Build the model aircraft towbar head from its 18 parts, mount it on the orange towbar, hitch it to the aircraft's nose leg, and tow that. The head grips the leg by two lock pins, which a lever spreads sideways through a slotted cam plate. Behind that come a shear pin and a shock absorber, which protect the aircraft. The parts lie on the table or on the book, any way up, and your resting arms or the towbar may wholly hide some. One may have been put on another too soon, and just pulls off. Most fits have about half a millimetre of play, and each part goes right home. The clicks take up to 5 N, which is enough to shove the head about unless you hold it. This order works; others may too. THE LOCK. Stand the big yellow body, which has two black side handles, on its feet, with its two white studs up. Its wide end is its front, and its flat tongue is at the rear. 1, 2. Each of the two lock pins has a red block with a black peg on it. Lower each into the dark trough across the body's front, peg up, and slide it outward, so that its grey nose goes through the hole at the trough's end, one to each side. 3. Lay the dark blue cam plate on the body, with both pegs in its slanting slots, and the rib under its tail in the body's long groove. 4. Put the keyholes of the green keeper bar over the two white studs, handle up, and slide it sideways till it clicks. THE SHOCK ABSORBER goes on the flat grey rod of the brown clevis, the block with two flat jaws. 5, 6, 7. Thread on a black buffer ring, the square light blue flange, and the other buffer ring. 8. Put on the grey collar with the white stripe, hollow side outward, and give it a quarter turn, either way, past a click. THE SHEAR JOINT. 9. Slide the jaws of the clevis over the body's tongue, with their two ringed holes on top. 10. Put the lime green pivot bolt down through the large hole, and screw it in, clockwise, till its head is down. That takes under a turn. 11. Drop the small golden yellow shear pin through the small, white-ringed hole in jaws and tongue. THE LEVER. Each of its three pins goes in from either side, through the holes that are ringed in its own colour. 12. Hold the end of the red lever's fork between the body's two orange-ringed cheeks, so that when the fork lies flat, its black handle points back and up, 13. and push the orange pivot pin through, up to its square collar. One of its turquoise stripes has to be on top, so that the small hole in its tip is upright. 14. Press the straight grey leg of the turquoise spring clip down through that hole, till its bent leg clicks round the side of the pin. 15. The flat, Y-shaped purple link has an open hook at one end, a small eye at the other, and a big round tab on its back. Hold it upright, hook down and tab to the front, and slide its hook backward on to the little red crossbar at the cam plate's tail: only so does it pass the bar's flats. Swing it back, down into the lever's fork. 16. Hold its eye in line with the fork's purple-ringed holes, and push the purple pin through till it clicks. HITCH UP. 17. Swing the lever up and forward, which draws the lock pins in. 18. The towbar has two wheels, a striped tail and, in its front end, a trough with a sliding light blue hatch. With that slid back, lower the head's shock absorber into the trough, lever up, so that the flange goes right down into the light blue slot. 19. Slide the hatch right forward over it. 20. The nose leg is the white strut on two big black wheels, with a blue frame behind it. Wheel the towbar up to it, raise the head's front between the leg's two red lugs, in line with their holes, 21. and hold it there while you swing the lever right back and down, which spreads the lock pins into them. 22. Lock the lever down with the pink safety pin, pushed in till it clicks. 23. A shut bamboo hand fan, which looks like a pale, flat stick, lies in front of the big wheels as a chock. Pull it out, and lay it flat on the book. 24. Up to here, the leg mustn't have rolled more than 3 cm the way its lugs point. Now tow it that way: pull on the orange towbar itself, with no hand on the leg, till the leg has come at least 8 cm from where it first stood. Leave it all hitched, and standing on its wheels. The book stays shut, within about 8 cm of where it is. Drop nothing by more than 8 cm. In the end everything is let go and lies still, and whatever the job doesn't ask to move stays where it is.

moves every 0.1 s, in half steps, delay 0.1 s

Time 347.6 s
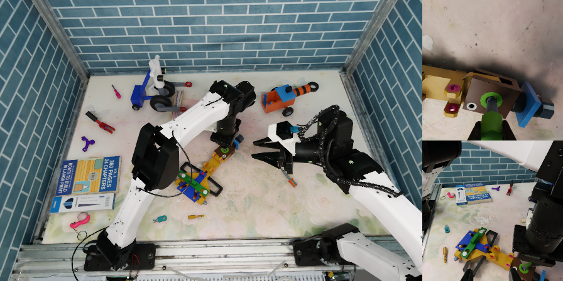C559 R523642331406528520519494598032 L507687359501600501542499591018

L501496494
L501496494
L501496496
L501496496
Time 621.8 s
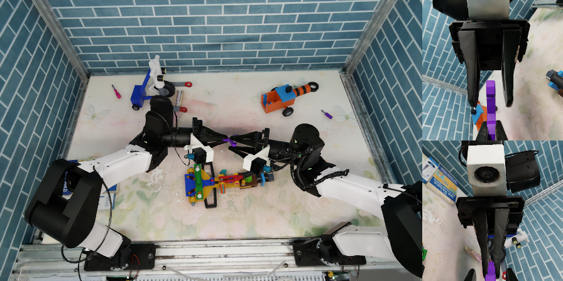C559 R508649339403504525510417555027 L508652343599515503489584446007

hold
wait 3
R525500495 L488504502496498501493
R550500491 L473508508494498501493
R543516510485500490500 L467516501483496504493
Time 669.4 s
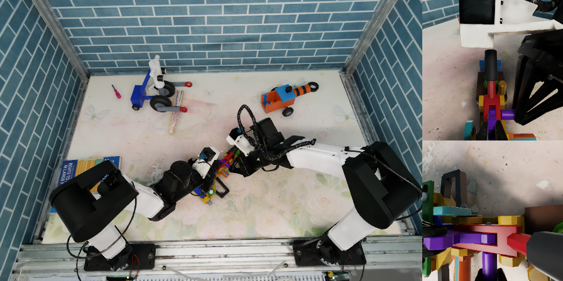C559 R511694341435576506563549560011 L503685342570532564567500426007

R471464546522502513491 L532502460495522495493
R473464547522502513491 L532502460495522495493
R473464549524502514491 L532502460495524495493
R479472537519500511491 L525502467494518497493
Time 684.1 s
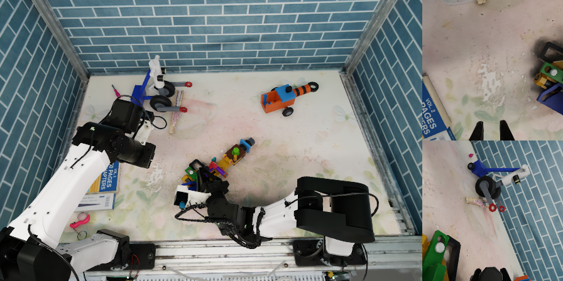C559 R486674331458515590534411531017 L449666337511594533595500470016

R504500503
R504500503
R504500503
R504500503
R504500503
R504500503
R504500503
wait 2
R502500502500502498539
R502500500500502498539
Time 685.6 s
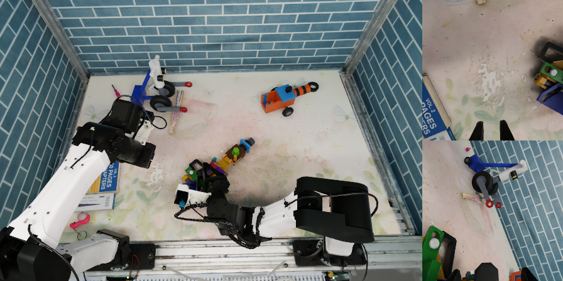C559 R487674331461515591533410528054 L449666337511594533595500470016

R493502495498494502500
R492502497
R504498474
R515492450497496504500
R545470427
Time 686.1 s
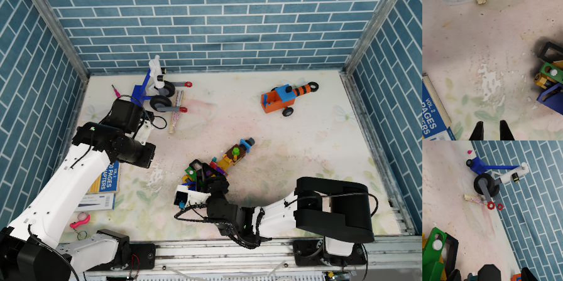C559 R486675329459515590532410530054 L449666337511594533595500470016

R576442422
R593432442497508504500
R596442461497512504500
R599468471497512495500
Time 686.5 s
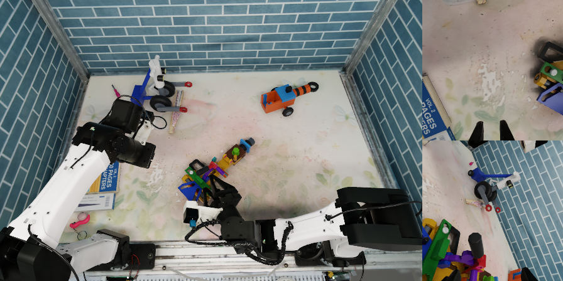C559 R495662316454513588537413533054 L449666337511594533595500470016

R577498485498510488500
R570498508490514497500
R566492532481520507500
R547492553471524516500
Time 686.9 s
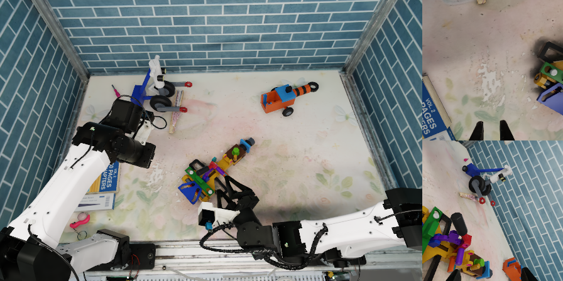C559 R504659315457517589538414535054 L449666337511594533595500470016

R523488570466524526500
R495496578462522529500
R485510577460518529500
R483516576459516531500
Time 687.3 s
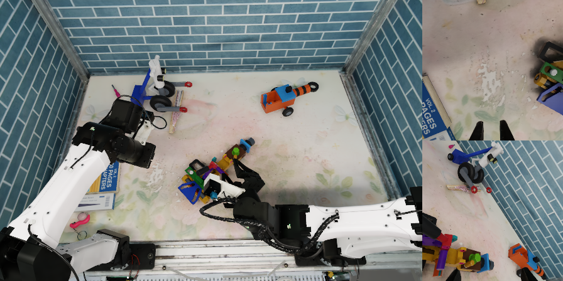C559 R507655329467526591556428541054 L449666337511594533595500470016

R485516577461516533500
R491512578463518535500
R495510578462520537500
R501508577462520537500
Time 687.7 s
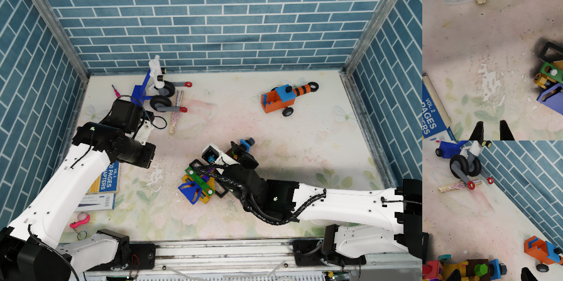C559 R505657343473537589571445545054 L449666337511594533595500470016

R505510577464520537500
R511512576464522537500
R516514575464522537500
R520512573466522538500
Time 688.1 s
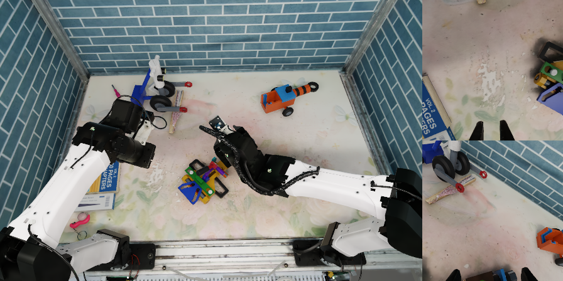C559 R508657359477548585586470541054 L449666337511594533595500470016

R524510572466524538500
R528510571468524538500
R533510569468526538500
R539512566468526538500
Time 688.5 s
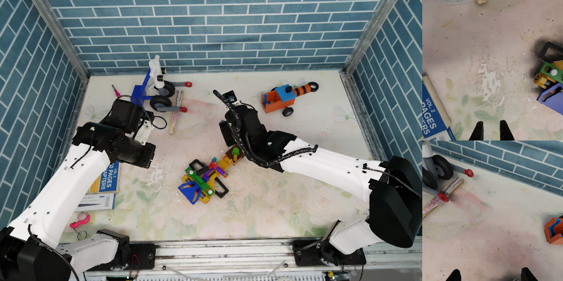C559 R513658371479555581594489532054 L449666337511594533595500470016

R541512564468526540500
R544512563470526540500
R546512561470526540500
R550512558470528538500
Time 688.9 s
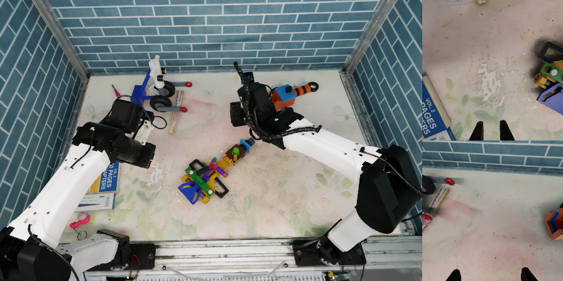C559 R522659385480562576598514515054 L449666337511594533595500470016

R553510556472528539500
R557510552472528539500
R560510551472528541500
R562510549472528541500
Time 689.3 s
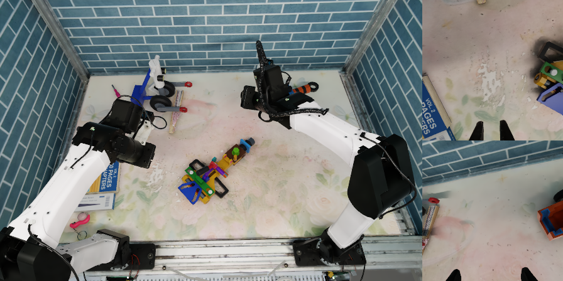C559 R531660394480566572595530499054 L449666337511594533595500470016

R564510545474528541500
R565510539474528541500
R567510538474528541500
R570508536476528541500
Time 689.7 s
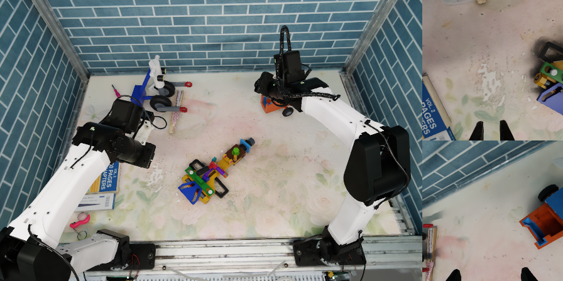C559 R545660404478570568584549477054 L449666337511594533595500470016

R572508534476530541500
R546508517482520530500
R546508515482520530500
R552506515481520532500
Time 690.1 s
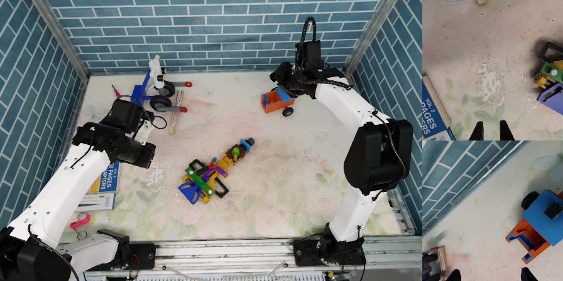C559 R555661409476571566571559462054 L449666337511594533595500470016

R540504514484516526500
R558508516484520528500
R563514513481524532500
R547512511484518526500
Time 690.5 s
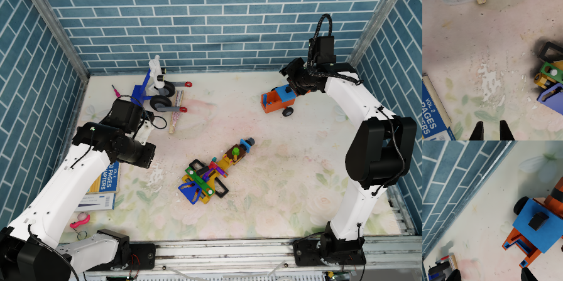C559 R564661413473572564557566451054 L449666337511594533595500470016

R557522512484520528500
R559530510486520530500
R547528509488516527500
R547542509488516525500
